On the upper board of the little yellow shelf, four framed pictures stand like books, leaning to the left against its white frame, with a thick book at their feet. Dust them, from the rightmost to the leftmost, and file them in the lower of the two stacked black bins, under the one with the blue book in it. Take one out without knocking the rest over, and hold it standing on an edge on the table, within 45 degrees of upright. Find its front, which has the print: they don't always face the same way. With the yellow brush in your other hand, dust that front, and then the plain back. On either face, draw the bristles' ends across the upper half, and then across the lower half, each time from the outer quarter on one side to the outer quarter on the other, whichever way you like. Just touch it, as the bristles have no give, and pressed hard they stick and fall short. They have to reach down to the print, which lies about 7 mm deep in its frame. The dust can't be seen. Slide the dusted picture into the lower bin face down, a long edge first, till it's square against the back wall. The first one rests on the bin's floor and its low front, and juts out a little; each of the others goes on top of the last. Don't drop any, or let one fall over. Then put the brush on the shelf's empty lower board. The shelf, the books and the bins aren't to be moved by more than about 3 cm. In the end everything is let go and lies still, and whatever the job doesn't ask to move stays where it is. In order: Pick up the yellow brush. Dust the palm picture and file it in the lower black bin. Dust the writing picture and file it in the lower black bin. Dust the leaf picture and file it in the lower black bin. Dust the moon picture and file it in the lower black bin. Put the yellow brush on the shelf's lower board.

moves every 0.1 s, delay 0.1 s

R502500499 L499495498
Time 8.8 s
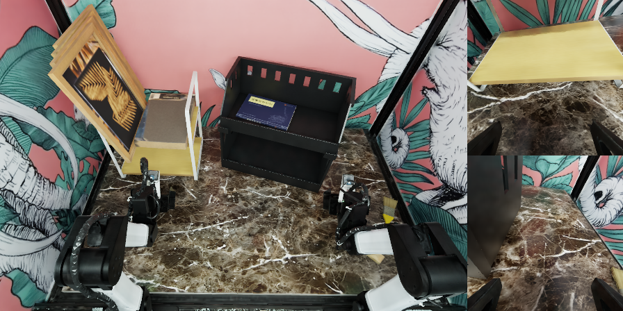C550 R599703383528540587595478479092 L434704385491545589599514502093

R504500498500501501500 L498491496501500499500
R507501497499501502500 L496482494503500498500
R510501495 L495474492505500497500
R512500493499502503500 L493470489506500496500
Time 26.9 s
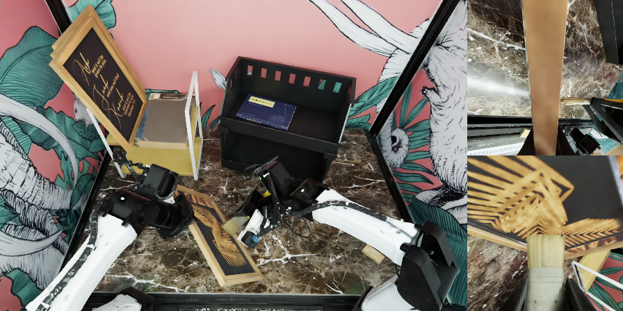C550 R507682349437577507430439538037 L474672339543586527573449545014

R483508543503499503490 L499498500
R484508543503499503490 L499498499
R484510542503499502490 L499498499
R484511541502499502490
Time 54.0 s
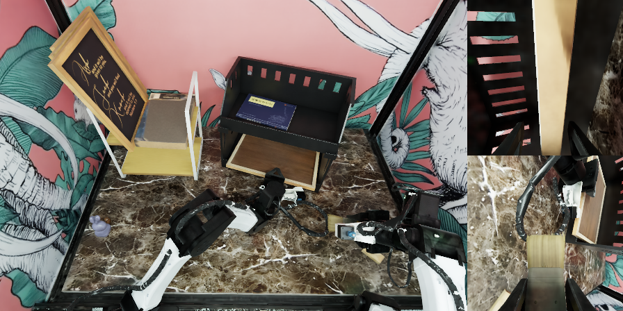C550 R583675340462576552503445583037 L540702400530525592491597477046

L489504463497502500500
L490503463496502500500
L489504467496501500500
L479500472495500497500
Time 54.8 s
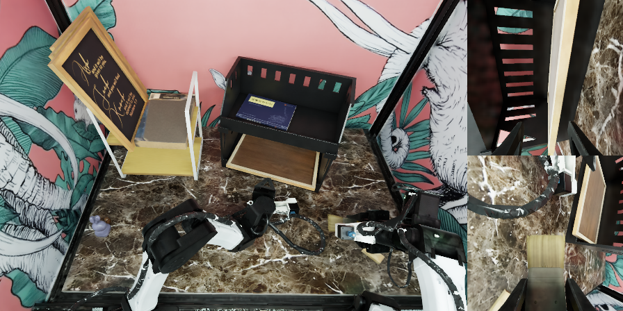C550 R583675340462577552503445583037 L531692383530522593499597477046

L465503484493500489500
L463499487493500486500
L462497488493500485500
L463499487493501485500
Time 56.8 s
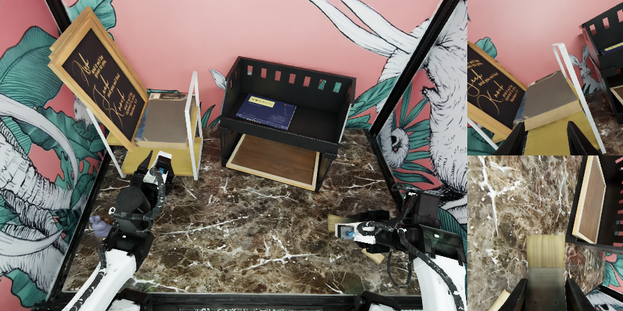C550 R583675340462577552503445583037 L449643374507491599590544497043

L466499516487508473500
L465500520486508472500
L464503522485509471500
L463504524485509469500
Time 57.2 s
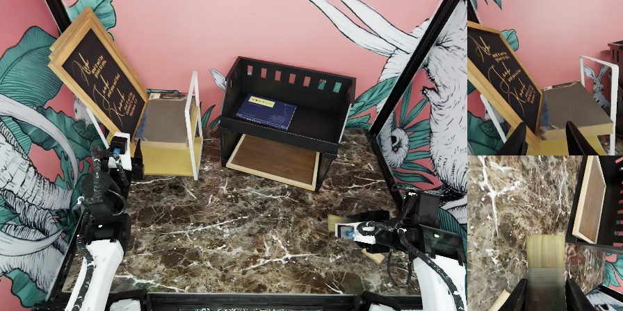C550 R583675340462577552503445583037 L431631377501489599598521501042

L463503524486509468500
L463503524487509468500
L462503524487508469500
L466507522488508472500
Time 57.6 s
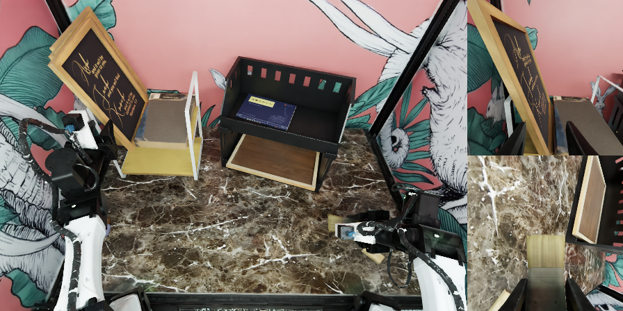C550 R583675340462577552503445583037 L415620383498490599600495502042

L471511521488508474500
L485521516488508480500
L495528513488508486500
L502533510488507490500
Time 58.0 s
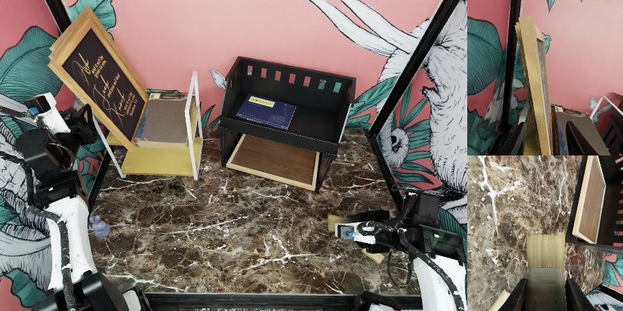C550 R583675340462577552503445583037 L405613386497491600597477501042

L501533509489506492500
L500531509490506493500
L500529509491505494500
L500526508492504495500
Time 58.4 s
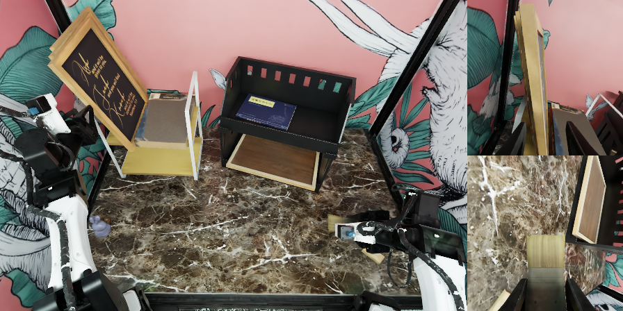C550 R583675340462577552503445583037 L406616387500494600596473499042

L500519504494503497500
L500510501497502499500
L500505500
L500503500
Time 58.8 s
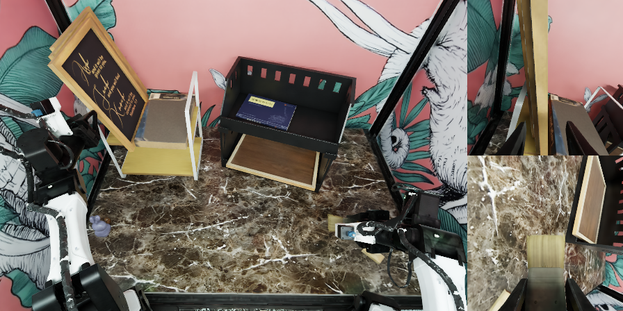C550 R583675340462577552503445583037 L406621389503500600595469497042

L500502501
L499502501
L499502501
L499502501
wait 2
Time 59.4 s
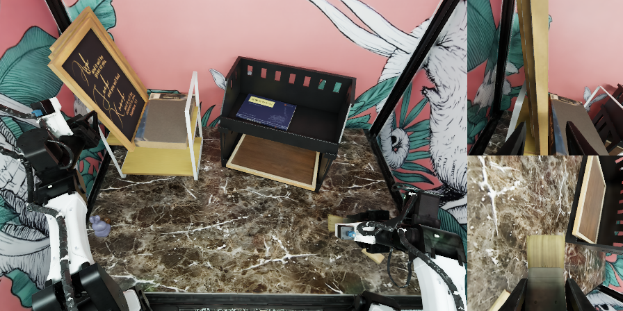C550 R583675340462577552503445583037 L406621389503501600595469497042

hold
hold
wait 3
L499497508501499500500
L498494515503498500500
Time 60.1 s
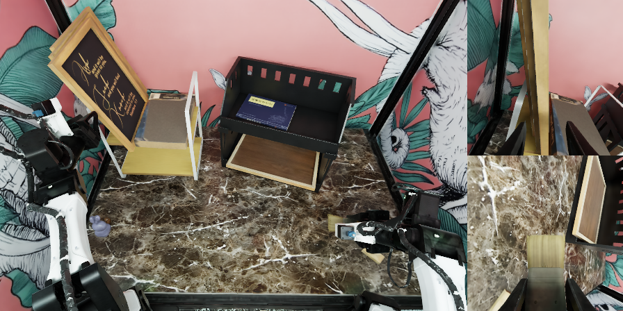C550 R583675340462577552503445583037 L406622389503501600595470497042

L498492525503498500500
L500486531504498500500
L501479529505499501500
L501477525506499501500
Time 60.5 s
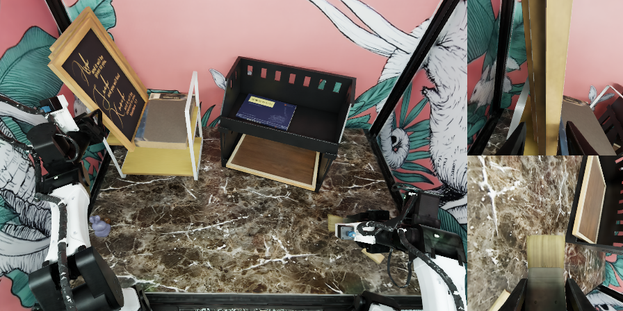C550 R583675340462577552503445583037 L405626397503504600595468499042

L501479516505499501486
L501482511505499501486
L502483505504500500465
L502482502504500500472
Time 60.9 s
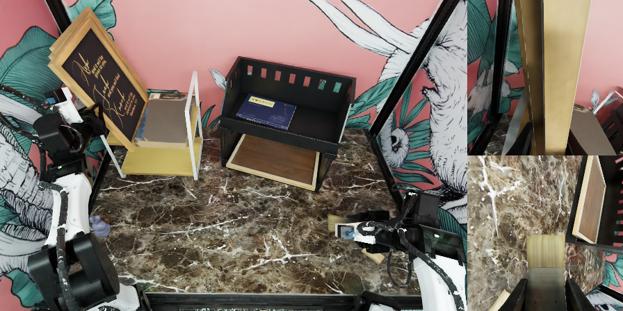C550 R583675340462577552503445583037 L405625403503503600595469498021

L498484501504498500487
L498484500504499501487
L498484500504499501487
L501475498506499504490
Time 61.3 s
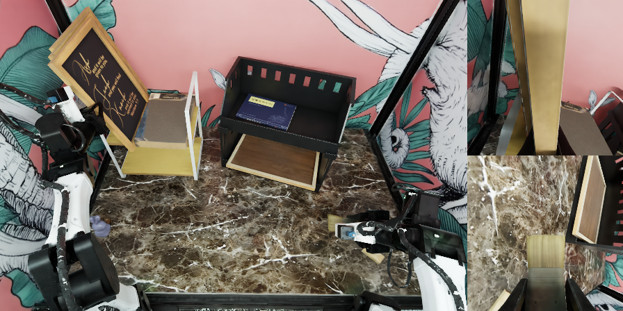C550 R583675340462577552503445583037 L406625403503502600595468498014

L503466496508499507490
L506452493510499510490
L509439491513498513490
L508429490514498515490
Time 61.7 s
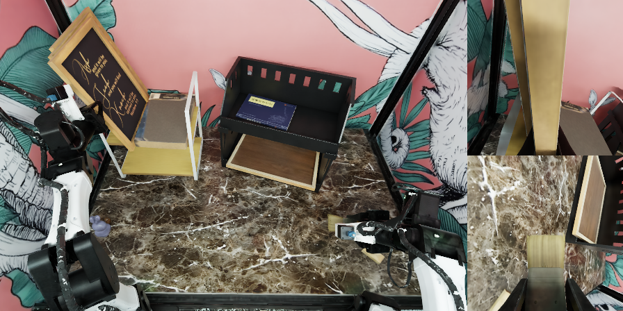C550 R583675340462577552503445583037 L406623403503504600595468498014

L509421490515498515490
L512422479516499509490
L516429469516499503490
L521442458515501494490
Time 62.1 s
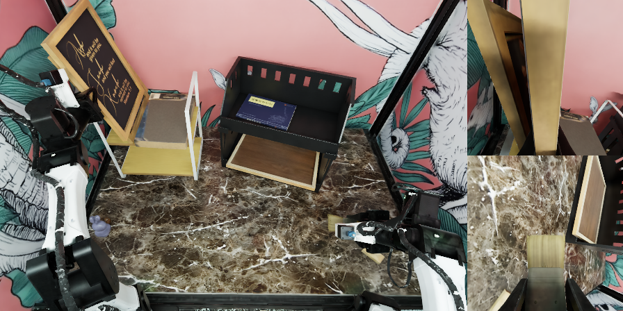C550 R583675340462577552503445583037 L407612403501500600597476499014

L526444449515503487490
L524447456516503490490
L525451455517505487490
L525458455518506484490
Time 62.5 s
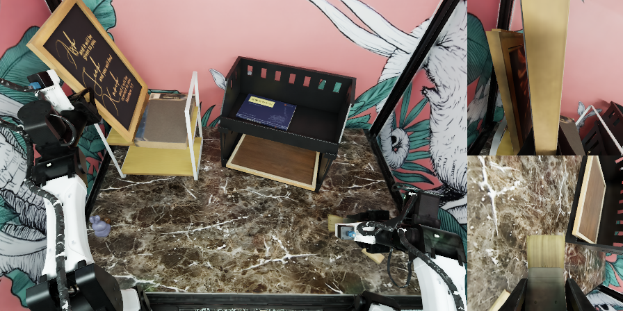C550 R583675340462577552503445583037 L411605393500496600594465499014

L527465451518508480490
L530460448520509479490
R497500501500499500490 L532452445522512480490
R497500502 L527449456522510487490
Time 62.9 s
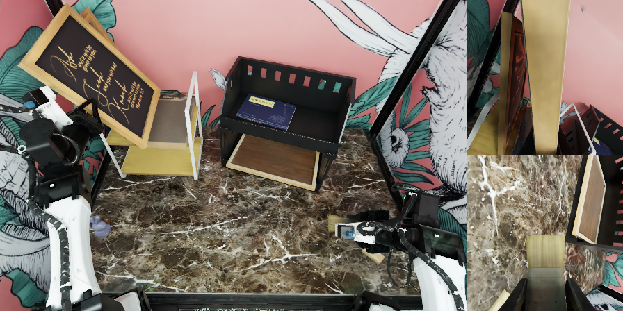C550 R583675340462577552503445583037 L416607383501494600583444496014

R495500504500498499490 L529450455521513488490
R491499506501497499490 L531458455515516489490
R487499509501496498490 L535468452509520489490
R485498513501496498490 L543477454502522493490
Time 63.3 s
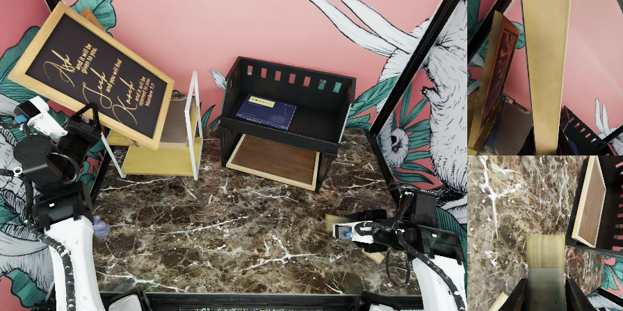C550 R580675340461576551499444583037 L421602373508486599571431484014

R483498515501496498490 L549487458496523496490
R482497518502496498490 L551500465490524500490
R480495519504495497490 L549506470487523502490
R478494521505495497490 L547511472487523506490
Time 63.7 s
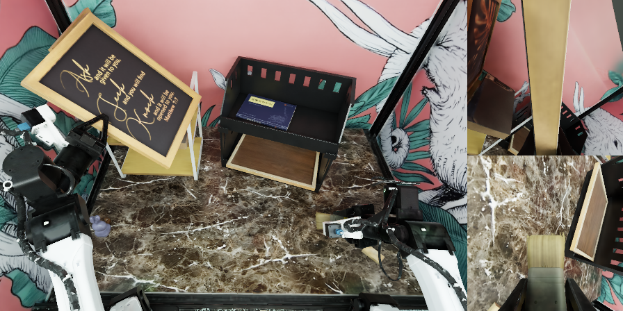C550 R574675343458577547492445583037 L432602364527493596562425477014

R476493522506495497490 L547515473488522509490
R474492523506494497490 L547518473489523511490
R472491523506494498490 L547520474489524511490
R471490523506493498490 L543522475489523511490
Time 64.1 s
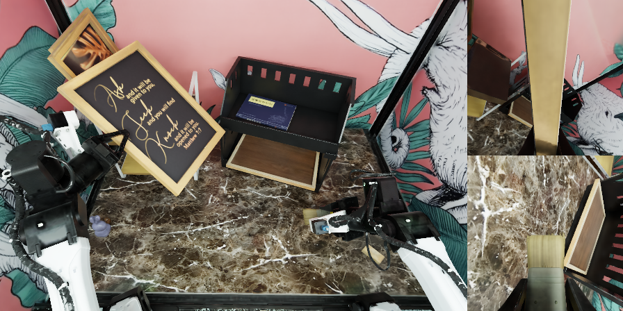C550 R565674347456578545482443580037 L443609359544511589561424479014

R469490523507493498490 L542524476488521511490
R468491522507492498490 L540526474487520510490
R467489521507492499490 L538526474487518509490
R466489521507491499490 L533527475485513508490
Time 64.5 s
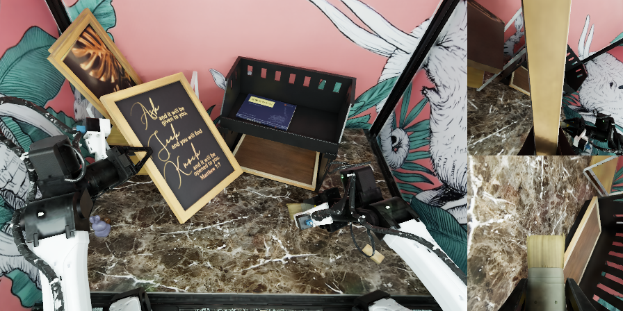C550 R555674352453578541472442577037 L454619355559530575564426480014

R464489520507490500490 L530528477483510508490
R463490519507489500490 L526529479481506507490
R462490518507488500490 L522530482480502506490
R461490517507487500490 L519532485479497504490
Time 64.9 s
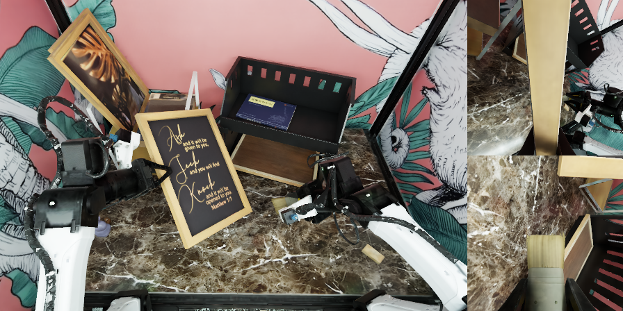C550 R543673357449577538463441572037 L464631349562551559569429489014

R460491516506486500490 L517533487478494503490
R459492514506485500490 L515536489477490501490
R457493512505484500490 L514540491476488501490
R455494510505484501490 L513542493476486500490
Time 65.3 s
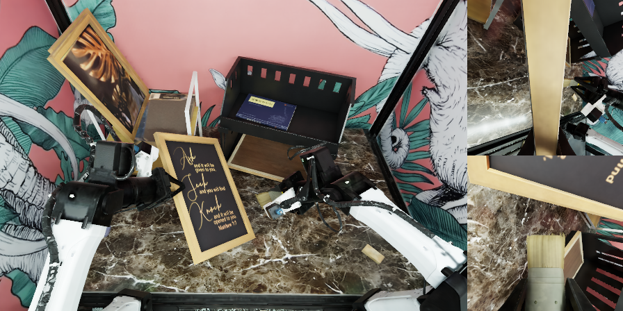C550 R532672361446577533454440565037 L470642346556567548574433506014

R453495508504483502490 L513541495478484500490
R452497507503483502490 L511540497481485499490
R451498507503482502490 L511538498484486499490
R451498506502483503490 L507530499490489498490
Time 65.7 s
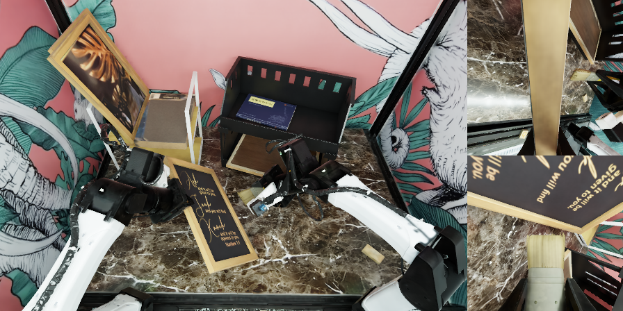C550 R518671365442577527444439556037 L473657343547581535576442531014

R452500504501483503490 L505523498494493497490
R454501503501484502490 L504514498498495496490
R454502502500484502490 L504509499500497496490
R457503502499486501490 L504505498501499496490
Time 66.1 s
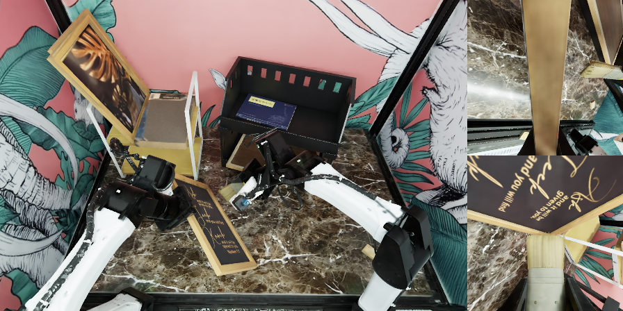C550 R504671369438576520438437547037 L473667343542585531575448542014

R460504501499487501490 L504503497501500496490
R473504498498490500490 L505500496501500496490
R477504497498491500490 L503500494500500496490
R479503498498493500490 L502502493498500497490
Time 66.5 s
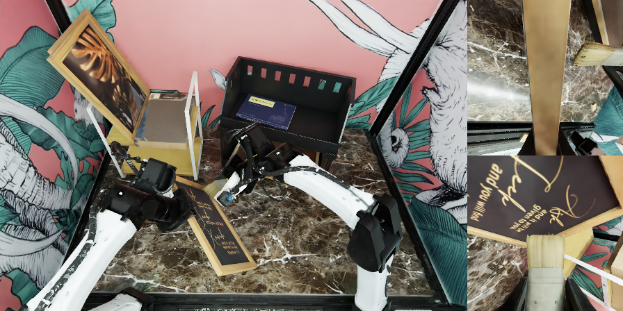C550 R492672371435575515435436540037 L473669343542585531574448543014

R477503499498493500490 L502503492497500498490
R482505497498494500490 L502504492497500498490
R485506496497495500490 L501505491496500498490
R488506496497496500490 L501506491496500498490
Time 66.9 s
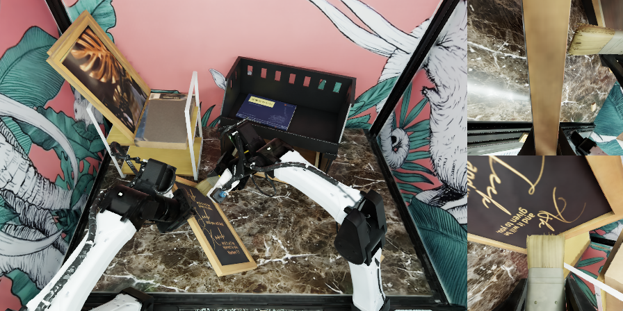C550 R487672373435575513434436538037 L473669343542585531574448543014

R487503498498496500490 L501506490496500499490
R488504498498496500490 L501507489495501499490
R488504497498497500490 L500508489495501499490
R488505497498497500490 L499508489495500499490
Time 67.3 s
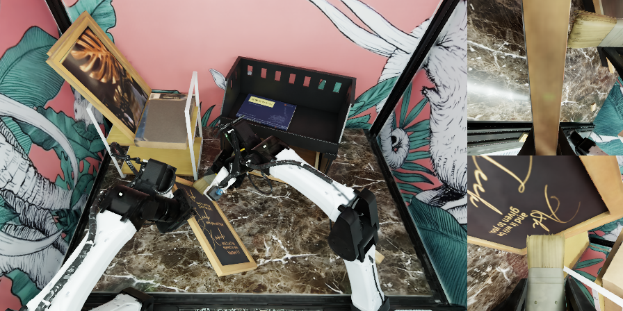C550 R484671375435575512434435537037 L473669342542585531574448543014

R489505496498497500490 L500509488494501500490
R491505496498497500490 L500509488494501500490
R495506495497497499490 L500508488495501500490
R496505495497497499490 L499508489495501500490
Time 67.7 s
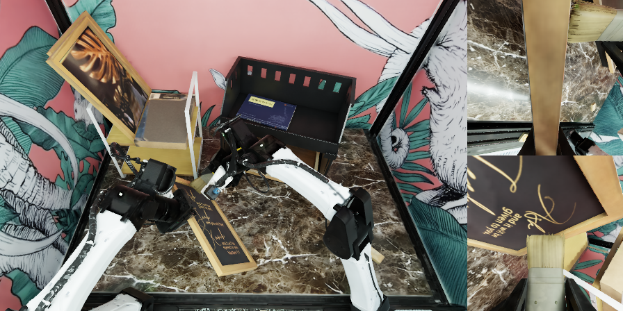C550 R483671376434574512433435537037 L473669342542585531574448544014

R496505494498497500490 L499509489495501500490
R496506494498497500490 L499508489495501500490
R497506494498498500490 L499507490496501500490
R497506495 L499505492496501500490
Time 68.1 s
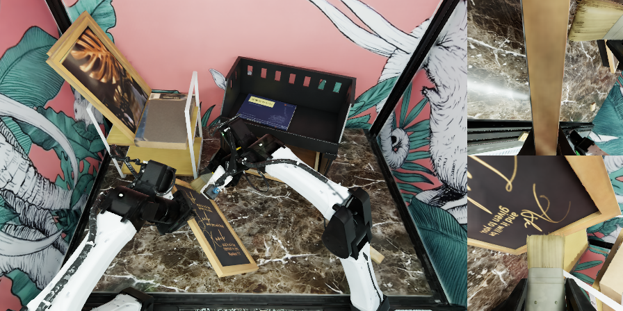C550 R482671375434574511433435537037 L473670342543585530573448545014

R498506497 L499503493497501501490
R499506498 L499503494498502501490
R501505499 L499502496
R501503500 L499502496
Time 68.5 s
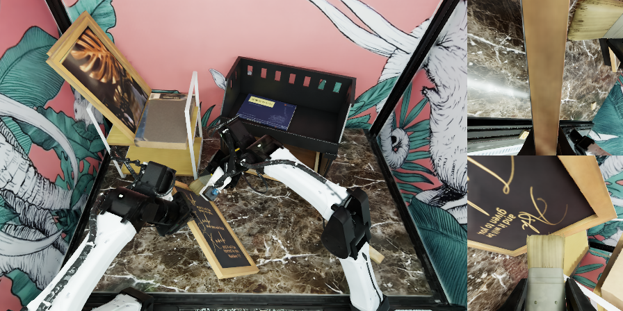C550 R481672374434575509433436537037 L473671341543586528573448546014

L499502497
R500497501 L499501498
R500497501 L499501498
R500497501
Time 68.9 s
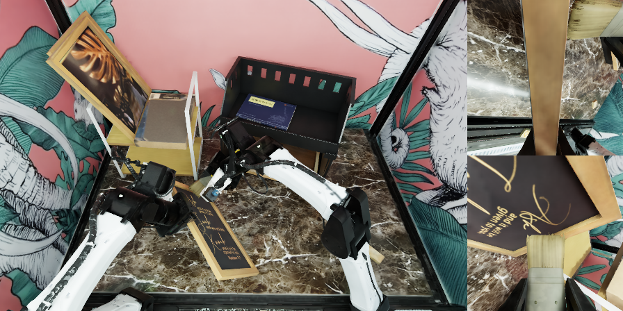C550 R482673374435575509432437537037 L473671340543586527573449545014

R500497501
R500497501
R500497501
R500497501
R500498501
R490502503502500499490 L499502501
R480506506503500498490 L500504502499500500490
R479505497503500498490 L500504502
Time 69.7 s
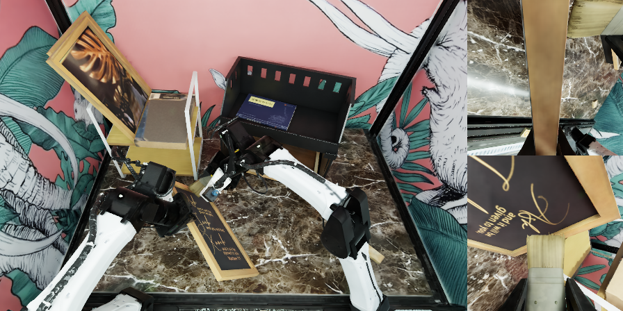C550 R480673375434575509432436537037 L473671340543586527573449545014

R486507486501501497490 L500504502
R503504474500502497490 L500504502
R514498469500503498490 L500504502
R522498460 L501503504
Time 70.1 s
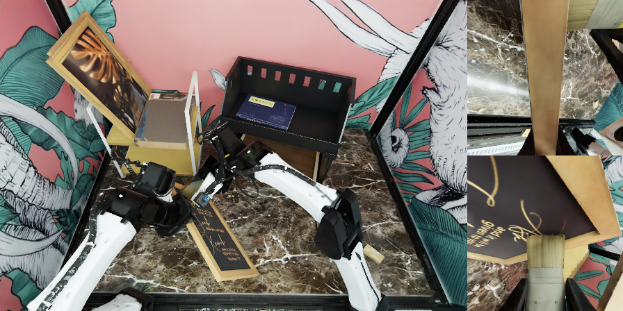C550 R476676371435576509431437535037 L473672340543587526573450546014

R521494457 L502502504
R521495458 L502502504
R520496458 L502502505
R521497458 L502501505
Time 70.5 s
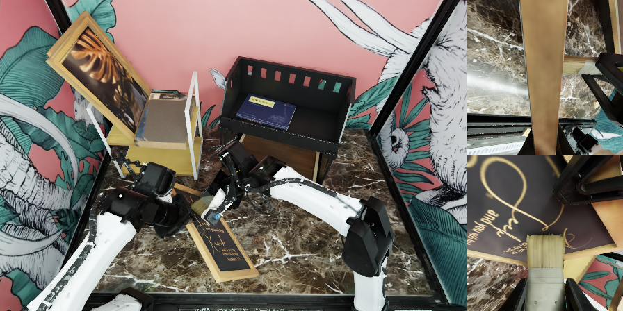C550 R484677359437577509430438536037 L473672339543587526574450546014

R520497458 L502501505
R521498457 L502500504
R522500457 L502499504
R523502456 L502499504
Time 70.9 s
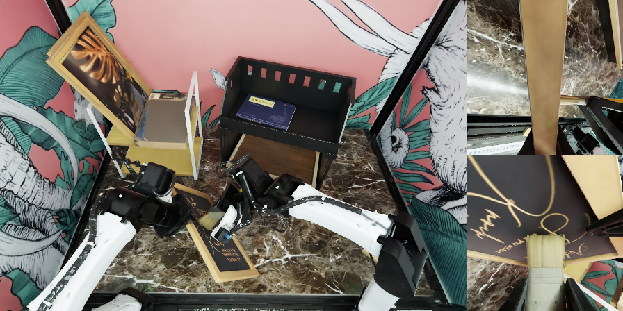C550 R492676347436576511431437534037 L473672339543587525574450545014

R524504456 L501499504
R524505456 L501499504
R525506457 L501499504
R525507458497501499490 L501499504
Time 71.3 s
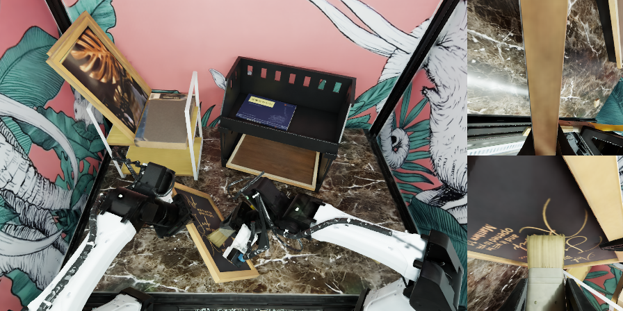C550 R499676334435575512431435533037 L473672339543586525574450545014

R525507459497501499490 L501499504
R522505469497501498490 L501499504
R520503478496501498490 L501499504
R519497500496501497490 L500499503
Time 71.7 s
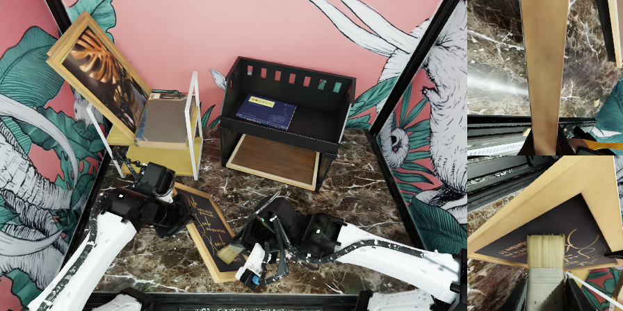C550 R506676324434574512432434533037 L473672339544586525574449544014

R521492517497502497490 L500498503
R514493532 L500498502
R504494540 L499498501
R495502540 L499498501
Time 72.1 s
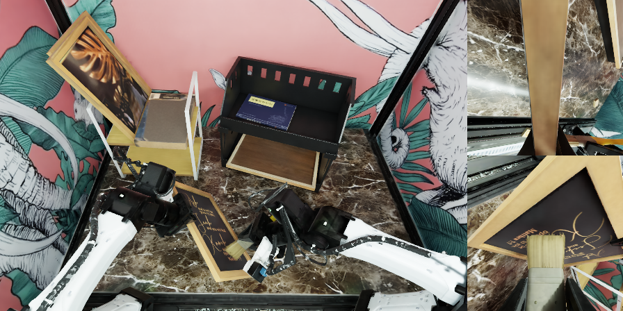C550 R511675329436576511432437537037 L473672340544586526574449544014

R491509539
R488507540501497501490
R485504541502497503490
R483503542503498504490
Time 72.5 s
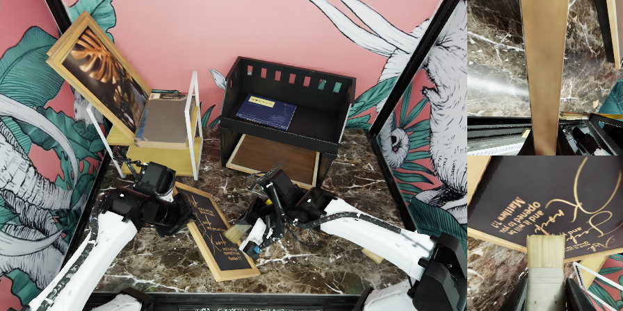C550 R509680342438578509430440538037 L473672340544586526574449545014

R482503543503498504490
R482503543503498503490
R482504544503498503490
R483505544503499503490
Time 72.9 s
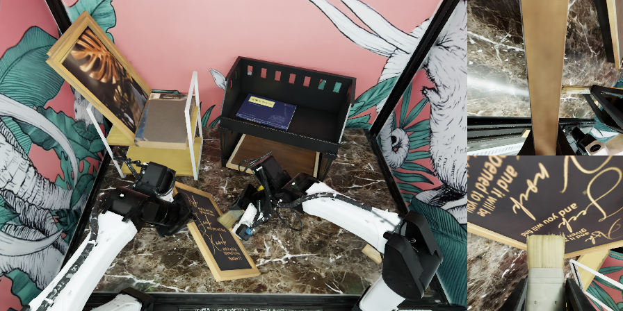C550 R503684355438578509430439537037 L473672340544586526574449545014

R485507543502499502490
R484508542
R484508542
R484510540
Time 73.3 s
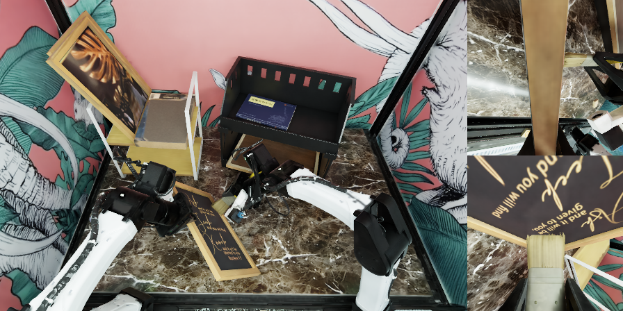C550 R498688368437577510430438536037 L473672340544586526573449545014

R483513537
R482516534
R481515520
R481512508
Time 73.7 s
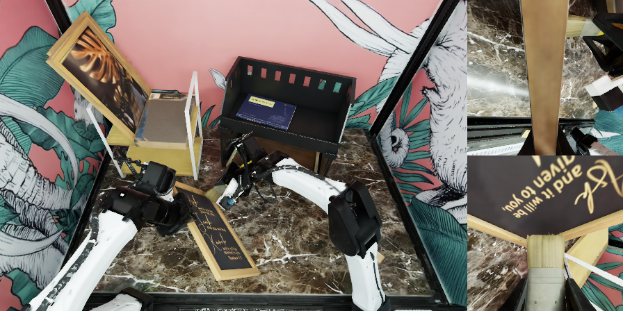C550 R490693381436576511431436534037 L473672340544586526573449545014

R487506492
R489500483
R498497472
R510496466
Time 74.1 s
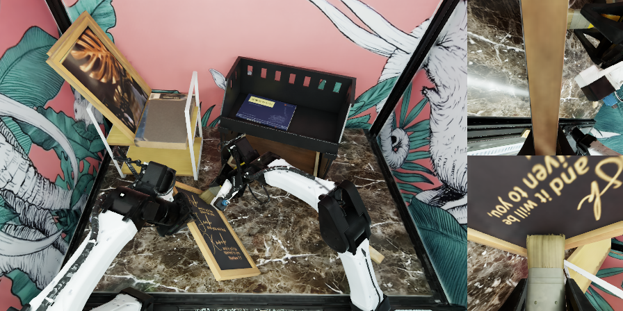C550 R487696380436576510431437534037 L473672340544586526573449545014

R517498455
R519499451
R520502452
R521504451
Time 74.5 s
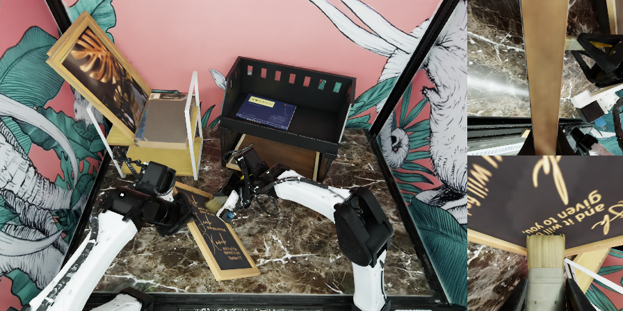C550 R493695370436576512431436534037 L473672340544586526573449545014

R521504451497499500490
R521504451496499500490
R521504451496499500490
R522506450495499500490
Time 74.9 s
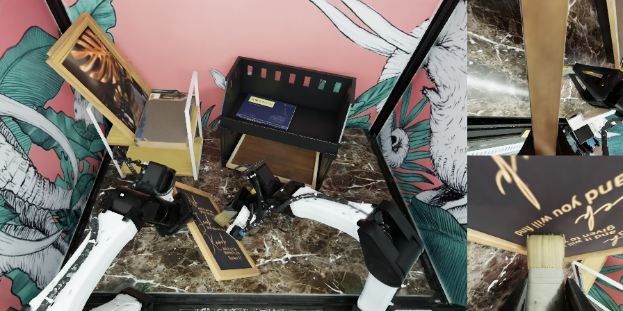C550 R501696358436575514432435534037 L473672340544586526573449545014

R523507450495499499490
R523508449495499499490
R524509449495498499490
R525511449494498499490
